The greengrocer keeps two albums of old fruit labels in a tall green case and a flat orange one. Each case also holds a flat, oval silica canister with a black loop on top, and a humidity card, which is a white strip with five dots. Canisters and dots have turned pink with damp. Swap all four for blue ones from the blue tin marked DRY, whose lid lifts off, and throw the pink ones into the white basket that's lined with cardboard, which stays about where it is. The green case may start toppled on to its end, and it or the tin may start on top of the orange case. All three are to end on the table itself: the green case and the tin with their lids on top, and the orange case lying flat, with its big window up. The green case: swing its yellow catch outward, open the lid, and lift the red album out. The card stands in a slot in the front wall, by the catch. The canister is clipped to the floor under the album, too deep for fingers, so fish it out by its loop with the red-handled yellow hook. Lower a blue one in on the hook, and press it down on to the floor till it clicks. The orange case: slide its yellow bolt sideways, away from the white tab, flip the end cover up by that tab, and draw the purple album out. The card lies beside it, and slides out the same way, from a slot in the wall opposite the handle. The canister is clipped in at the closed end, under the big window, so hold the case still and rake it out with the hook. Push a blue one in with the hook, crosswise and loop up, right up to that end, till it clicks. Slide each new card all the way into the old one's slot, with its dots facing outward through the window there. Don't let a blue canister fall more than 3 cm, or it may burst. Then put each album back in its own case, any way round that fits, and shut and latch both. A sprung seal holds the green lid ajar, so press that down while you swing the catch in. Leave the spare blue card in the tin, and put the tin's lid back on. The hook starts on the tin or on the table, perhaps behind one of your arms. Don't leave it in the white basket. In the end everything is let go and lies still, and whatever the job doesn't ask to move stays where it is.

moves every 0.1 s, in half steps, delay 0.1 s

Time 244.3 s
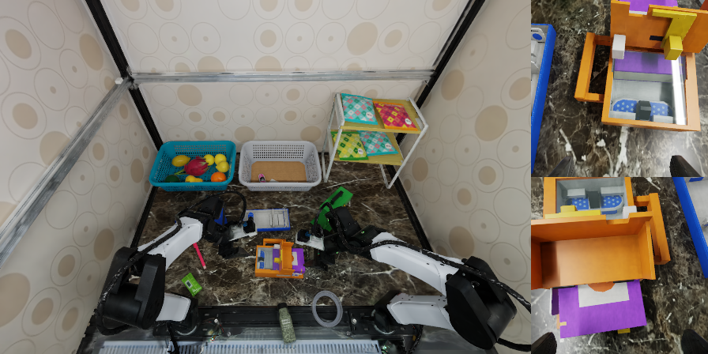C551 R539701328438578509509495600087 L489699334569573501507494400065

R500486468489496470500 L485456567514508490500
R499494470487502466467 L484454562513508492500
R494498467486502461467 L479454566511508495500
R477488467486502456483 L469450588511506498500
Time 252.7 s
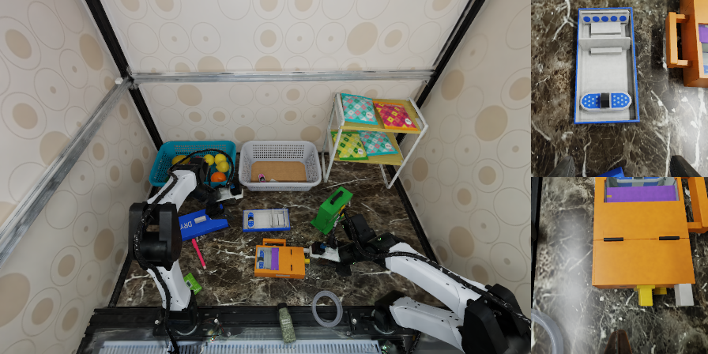C551 R549701318436576501502500600000 L475690363564577501503498400065

hold
R522488520503512502500
R544480538504524505500
R553474544504526508500
R555474540505526511514
R554476538502526511509
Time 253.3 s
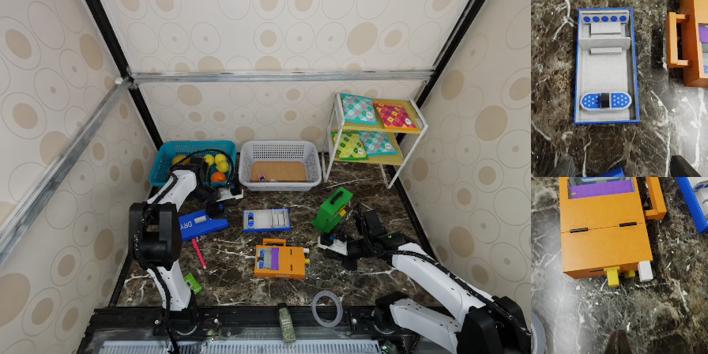C551 R556698325435575513516497599001 L475690363564577501503498400065

R547482530503522509507
R545478534502522511510
R546478539504524512511
R541480536504522512506
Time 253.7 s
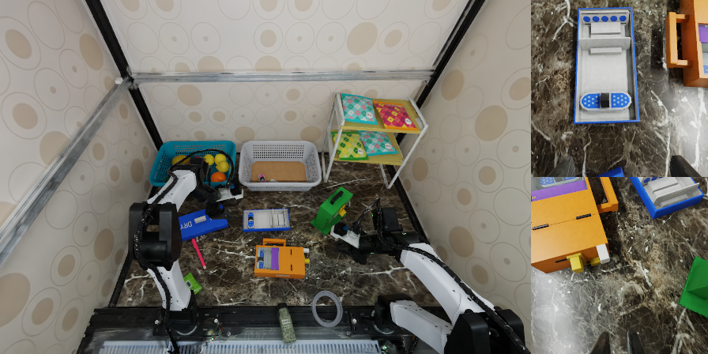C551 R565695332435571526532496595017 L475690363564577501503498400065

R542480538504524512514
R544480542503526514514
R541480543504524512507
R545476548505524513513
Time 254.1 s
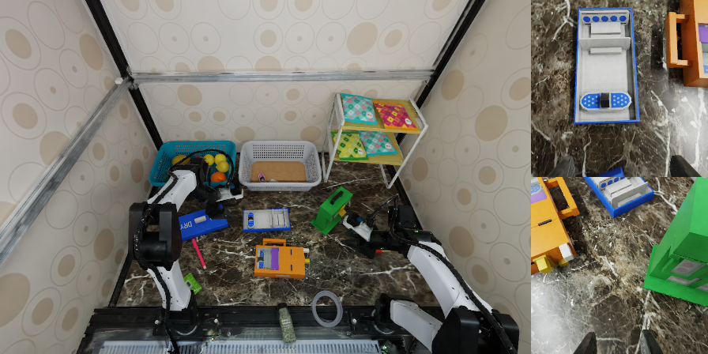C551 R574691339436567538547495588033 L475690363564577501503498400065

R545474548505524513513
R549474549504524515508
R533480537504518512500
R522486535502514511500
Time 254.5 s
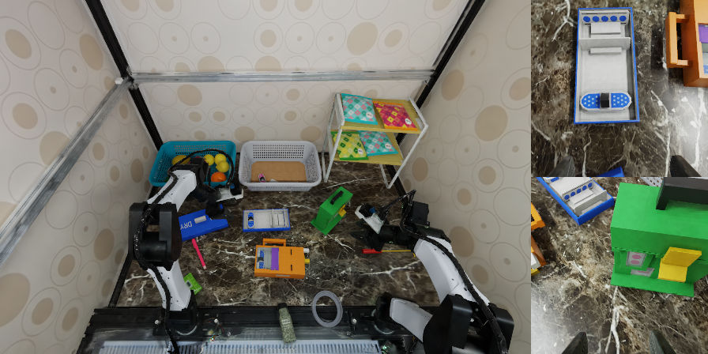C551 R582688345439563548559495581045 L475690363564577501503498400065

R516492533502514511500
R518494534502514511500
R516494533502514508500
R514494529502512508500
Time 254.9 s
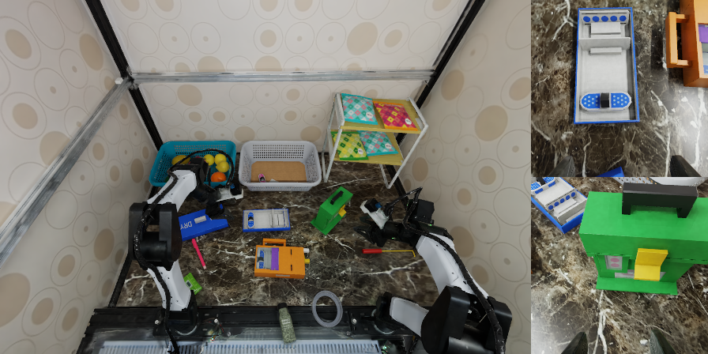C551 R585687349440561552564497577046 L475690363564577501503498400065

R512494528503512507500
R513494526503512507500
R513496526503510507500
R512498525501510506500
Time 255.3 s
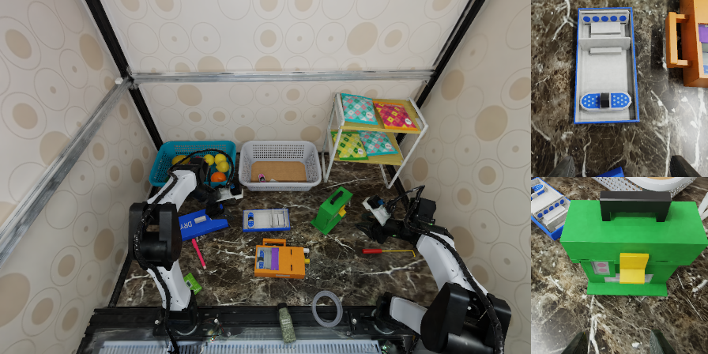C551 R587686352442559556568498573046 L475690363564577501503498400065

R510498521501508506500
R506496516502506504500
R504496512
R504498512
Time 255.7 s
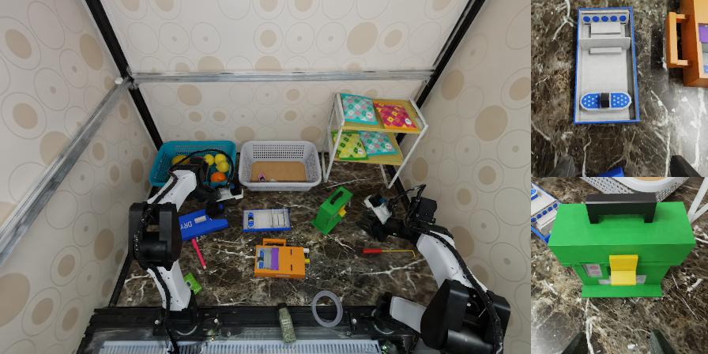C551 R588686354443558557570499571046 L475690363564577501503498400065

R502498511
R503500509
R502500508
R501500506
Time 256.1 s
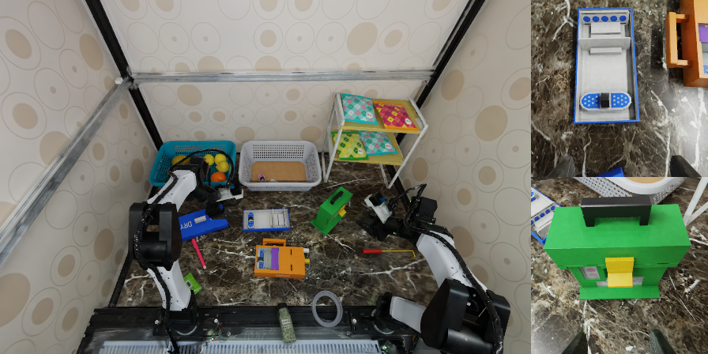C551 R588685355443558558571499571046 L475690363564577501503498400065

hold
hold
hold
hold
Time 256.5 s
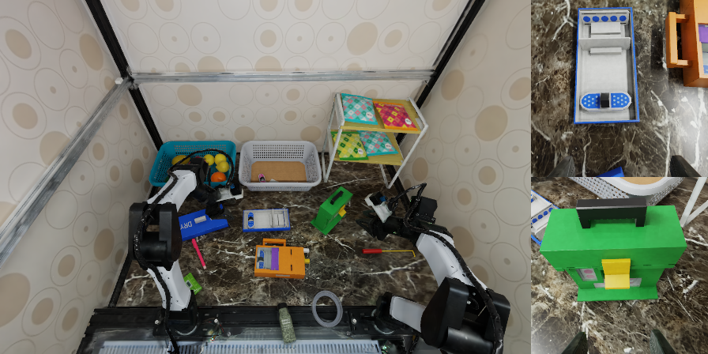C551 R588685355443558559571499570046 L475690363564577501503498400065

R481520516499496502500
R467534530
R463540533
R470540530
R481540528499506497500
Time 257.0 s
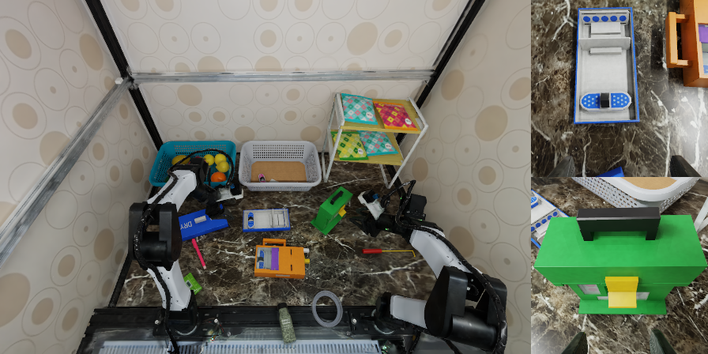C551 R583688359439556556568501573046 L475690363564577501503498400065

R487538525499506497500
R491536520498506496500
R494532515499506494500
R492528512499506494500
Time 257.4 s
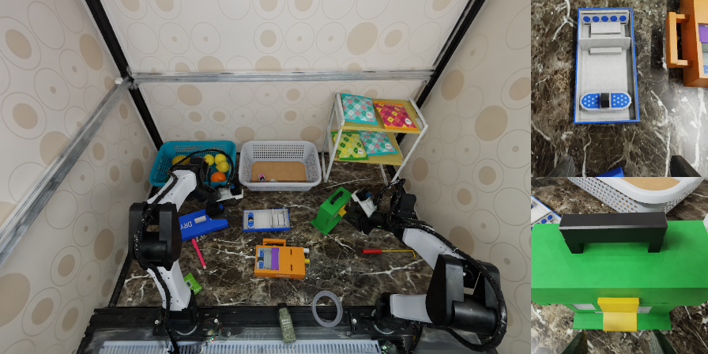C551 R580692363439555556568501573046 L475690363564577501503498400065

R494528508499506494500
R497530505498506496500
R497530505496506495500
R497532505496506495500
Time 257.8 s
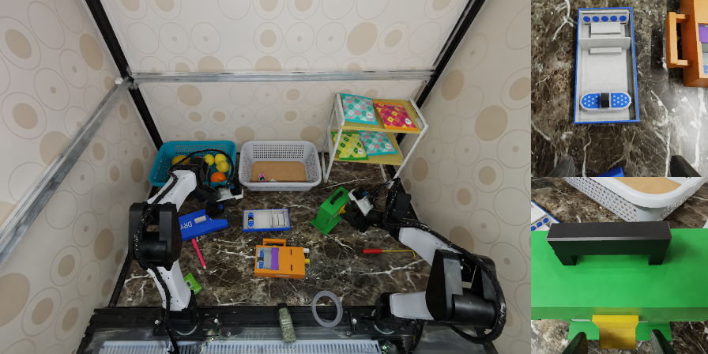C551 R578693366439555557569501573046 L475690363564577501503498400065

R495530504496504495500
R499526502497504493500
R504522498497504493500
R503518495499504494500
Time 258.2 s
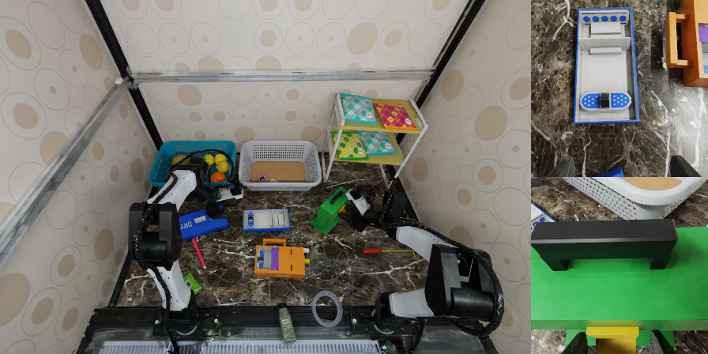C551 R577695367439555557569501572046 L475690363564577501503498400065

R503518495499504494500
R503518495499504494500
R503518495499504494500
R503516495498502496460
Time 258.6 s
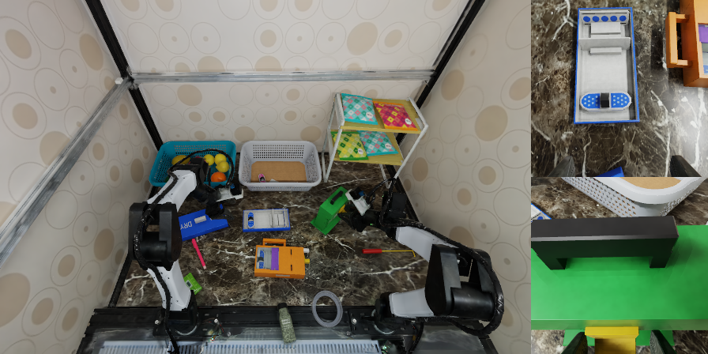C551 R577696367440556557569500572046 L475690363564577501503498400065

R502510497499502497460
R503504499498502499474
R503504499498502499474
R503504499498502499474
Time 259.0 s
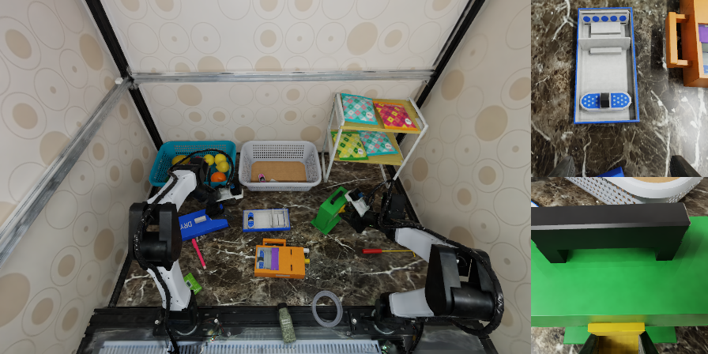C551 R577697367441556558570500572027 L475690363564577501503498400065

R503504499
R503504499
R503504499
R503504499
R503504499
R503504499
R503504499
R503504499
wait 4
R503500495487500486490
R506498492475500476490
R510496490465502466490
R513496485460500460490
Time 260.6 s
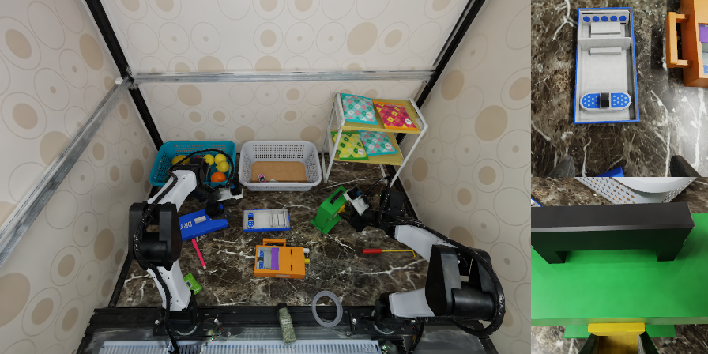C551 R577696367445563555571500571027 L475690363564577501503498400065

R515496481458500459490
R516496480458498459490
R518496478458498459490
R518494478458498459490
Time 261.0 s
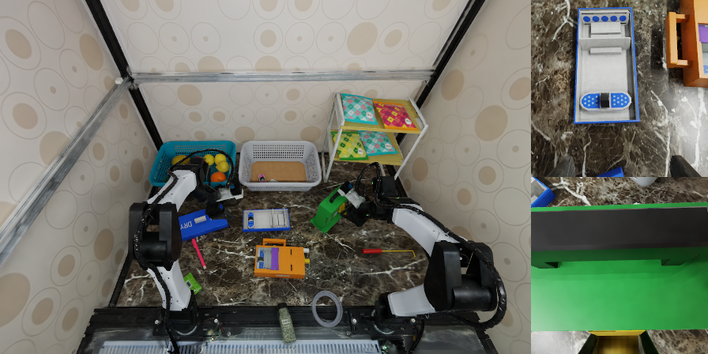C551 R578695366459582541571501570027 L475690363564577501503498400065

R514496480467498470490
R511496484481498482490
R509498484490496490490
R506496487493496495490
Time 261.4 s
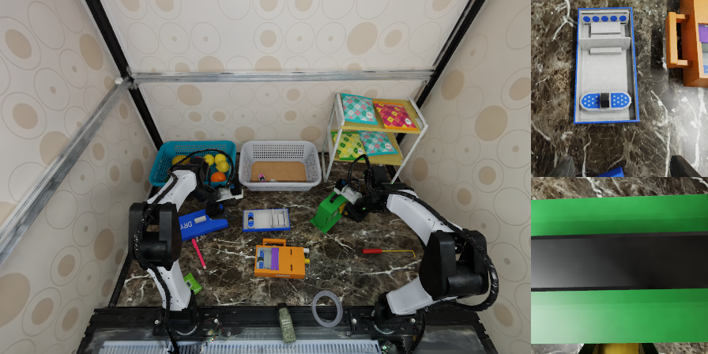C551 R579695365470591529571501570027 L475690363564577501503498400065

R506496487493496495490
R505496486493496495490
R502496490495496497514
R501498491497496498512
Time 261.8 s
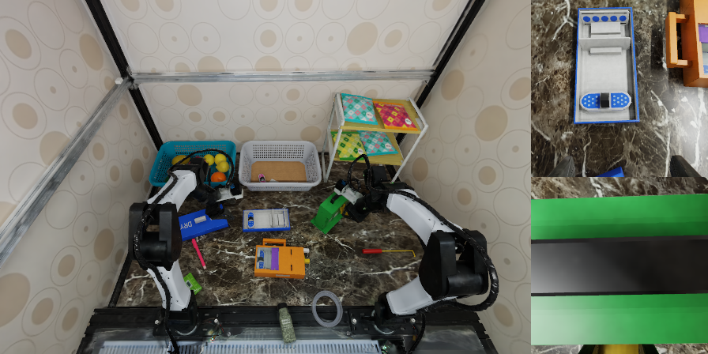C551 R580695364472592527572501570028 L475690363564577501503498400065

R499498494498496499510
R491494503501496506500
R488490511504498508500
R488490511506500509500
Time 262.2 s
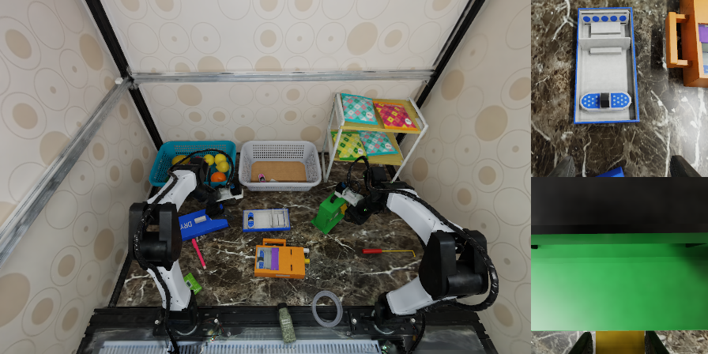C551 R582696362476594524570500571038 L475690363564577501503498400065

R490502508515500517500
R495516504523500526500
R501528496530500530500
R504526498536498532500
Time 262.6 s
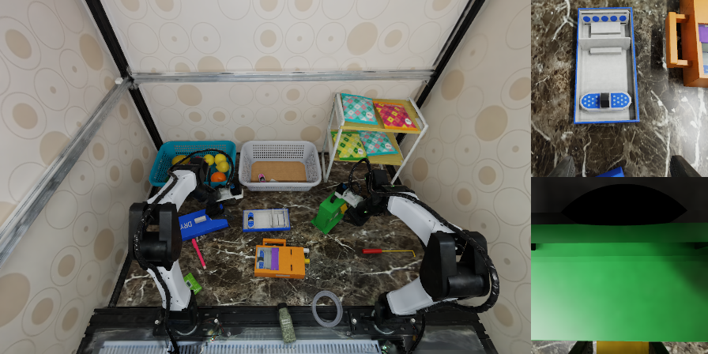C551 R581698361469591527571502571038 L475690363564577501503498400065

R496506509532496524485
R489494516523496516485
R484480523520496509478
R489482516515496506485
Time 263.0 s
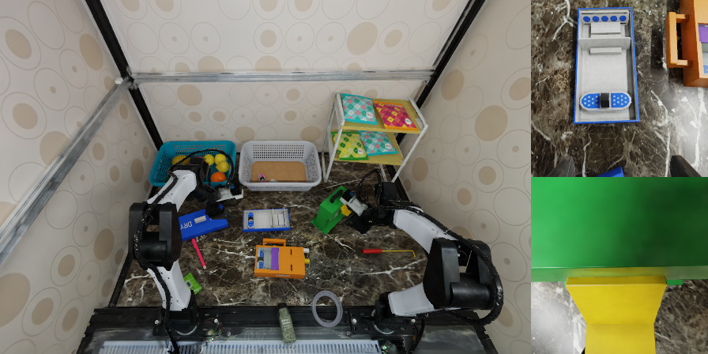C551 R583702361461585536571503570021 L475690363564577501503498400065

R492462509511498505492
R491442506509498504500
R486420510509498504500
R483406517509498504500
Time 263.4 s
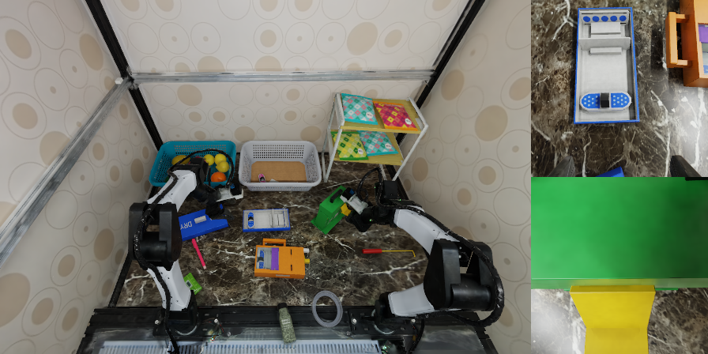C551 R582699362460584537571502571009 L475690363564577501503498400065

R474410523509498504500
R467420523505500503500
R461436524
R461448529498504503500
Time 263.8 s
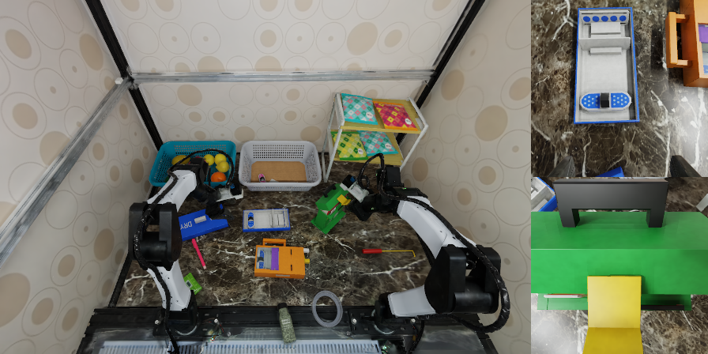C551 R578685366459581541569498573009 L475690363564577501503498400065

R463468533494506501500
R470484530494508501500
R475490526494508501500
R486494517496508499500
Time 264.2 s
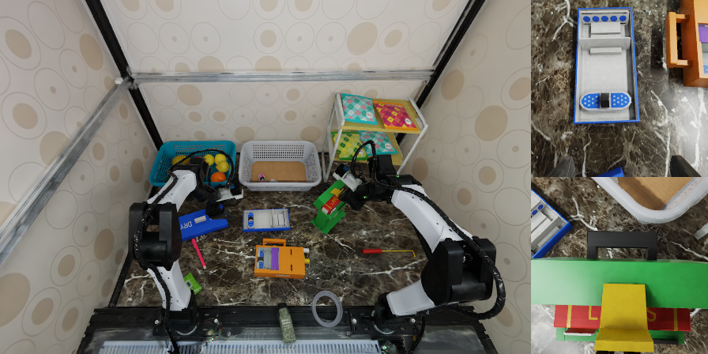C551 R572679372457581540568499574009 L475690363564577501503498400065

R489494516497508501500
R489496516500508500500
R487498518500506500500
R488496521
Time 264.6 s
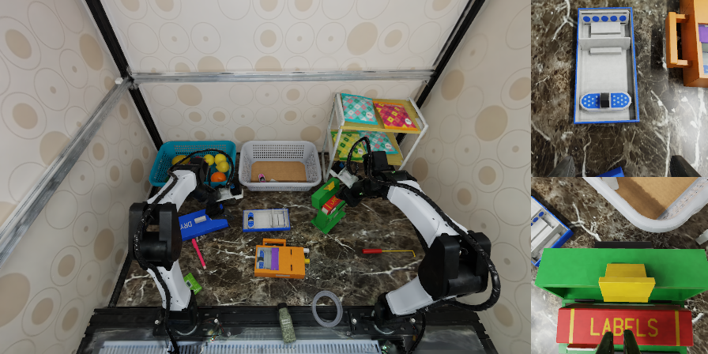C551 R569679374458582539568501573009 L475690363564577501503498400065

R490494522502506501500
R488494521502506501500
R489494519502506501500
R491494516
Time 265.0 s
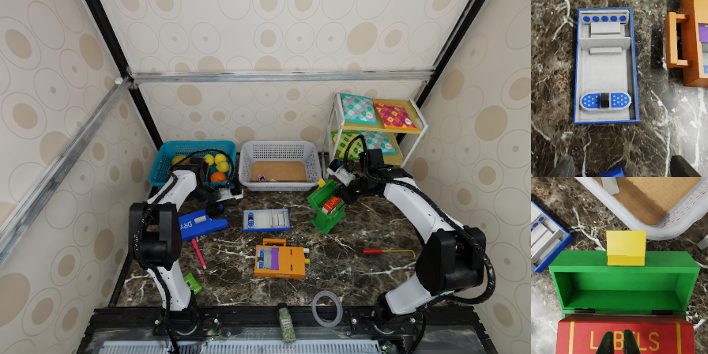C551 R567679376458582538568501573009 L475690363564577501503498400065

R495494514503506499500
R499494512503506499500
R500494510
R500496510
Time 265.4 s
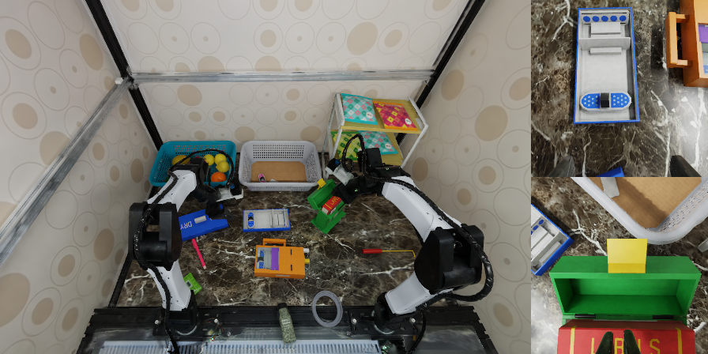C551 R566679377458582538569501573009 L475690363564577501503498400065

R500496510
R499496509
R499496509
R498496506
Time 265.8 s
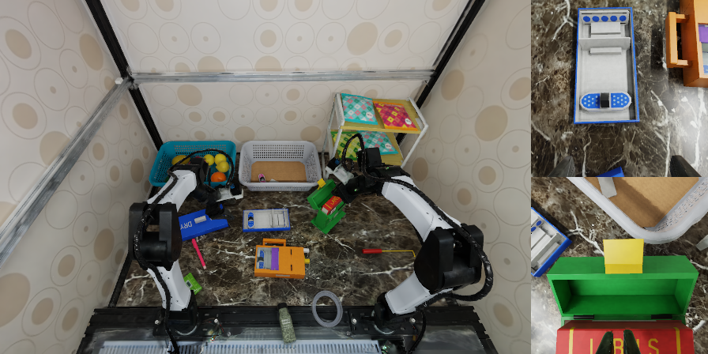C551 R567679377459582539570501571009 L475690363564577501503498400065

R498496506
R499496504
hold
hold
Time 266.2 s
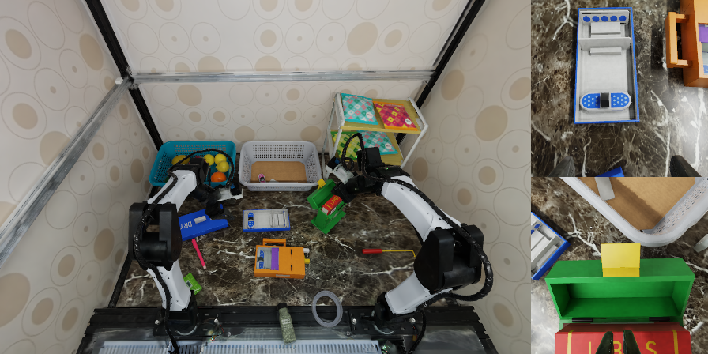C551 R566678378459582540570501571009 L475690363564577501503498400065

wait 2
R508474491500508500500
R514446483502516501500
R515444479503530499500
R512448472504542501500
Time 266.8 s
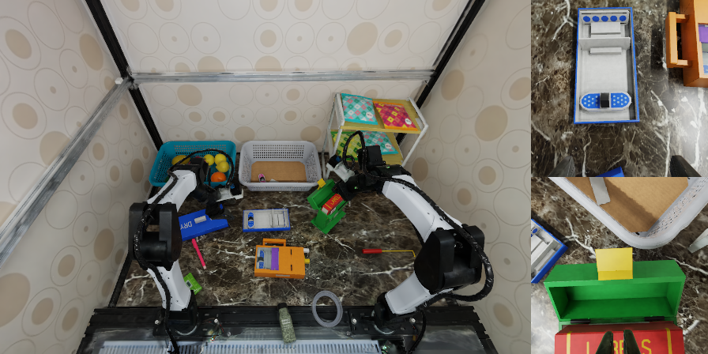C551 R567676378461581543573500568009 L475690363564577501503498400065

R508464471504550501500
R508486474503554502500
R512504479502558501510
R515508486502560501510
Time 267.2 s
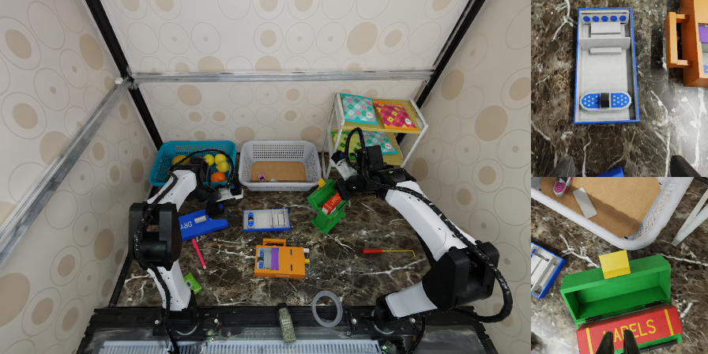C551 R566669375470580552585498552011 L475690363564577501503498400065

R514504490506562502512
R516498491509564501507
R517498490512564501510
R518496491512564501507
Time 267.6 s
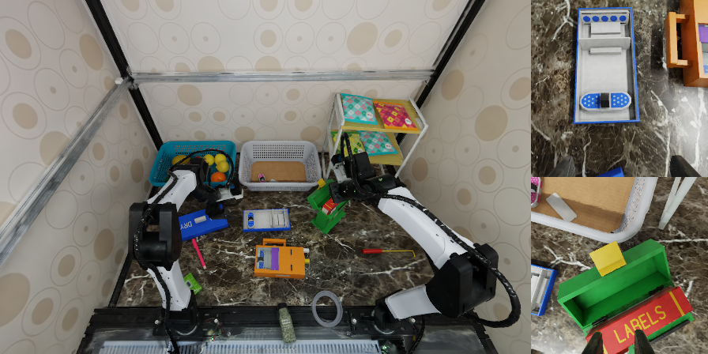C551 R564671373485580558596497529025 L475690363564577501503498400065

R522498489512564501510
R524498487512566501507
R524502487510566500510
R525506485507566497507
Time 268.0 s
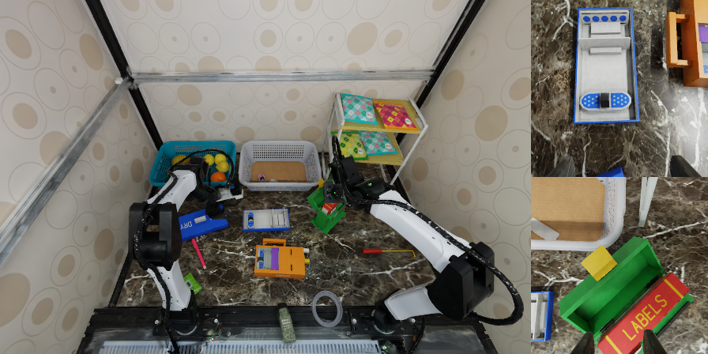C551 R563670372500576565600498502037 L475690363564577501503498400065

R526508487505566496507
R526504487508566496500
R529500483508566496500
R530502482506564495500
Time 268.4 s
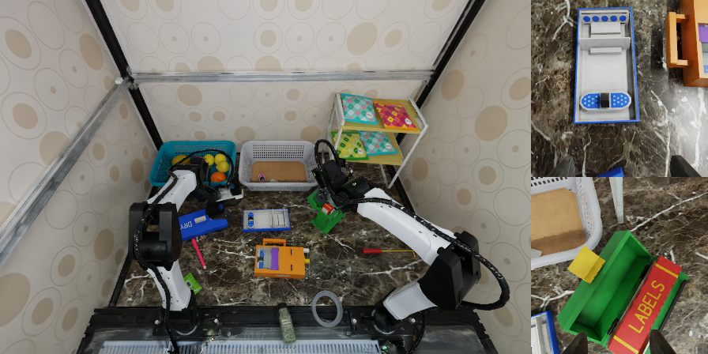C551 R561671371517575564597500475045 L475690363564577501503498400065

R532506481507564493500
R537510482506564492500
R539514483505558489500
R542512485505554489500
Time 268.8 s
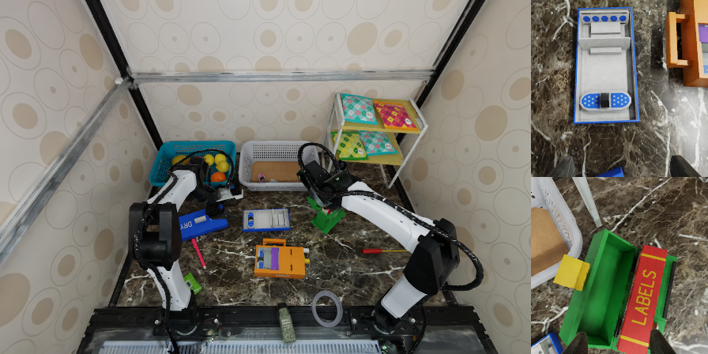C551 R561673371533574559586502449045 L475690363564577501503498400065

R542510485504548488500
R540504484502534487500
R536498483502520487500
R534494482500512486500
